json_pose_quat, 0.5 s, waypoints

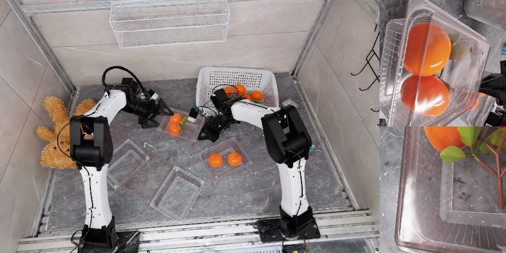R 370 -41 51, -5 63 -78, 88 -34 -33, 0. L 442 106 104, -3 -76 -65, -3 -65 76, 92. Camera -126 24 889, 55 -2 -83, -7 -100 -2
{"right": {"position": [0.370, -0.041, 0.051], "rotation": [0.297, -0.806, -0.490, -0.151], "gripper": 0.000}, "left": {"position": [0.442, 0.106, 0.104], "rotation": [0.417, 0.909, -0.018, -0.006], "gripper": 0.092}}

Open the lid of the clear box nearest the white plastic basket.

{"right": {"position": [0.373, -0.036, 0.050], "rotation": [0.297, -0.805, -0.490, -0.154]}, "left": {"position": [0.446, 0.105, 0.110], "rotation": [0.470, 0.880, 0.051, -0.046]}}
